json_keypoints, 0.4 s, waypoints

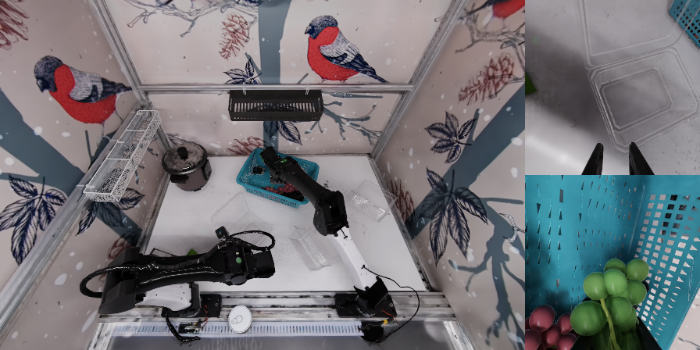R 539 -26 90, 60 -12 -79, 78 -12 61, 28. L 151 148 126, 62 16 -77, 47 -86 20, 19. Camera -126 53 880, 64 0 -77, 0 -100 0
{"right": {"points": [467.1, -11.5, 185.0, 520.3, -23.4, 75.5, 558.0, -29.2, 105.1]}, "left": {"points": [77.0, 129.3, 218.6, 160.7, 131.1, 130.3, 142.3, 164.9, 122.4]}}

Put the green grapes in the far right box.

{"right": {"points": [467.2, -12.9, 182.2, 521.7, -25.9, 74.1, 554.6, -30.8, 99.3]}, "left": {"points": [76.9, 129.2, 218.4, 160.7, 131.1, 130.3, 142.2, 165.2, 122.4]}}
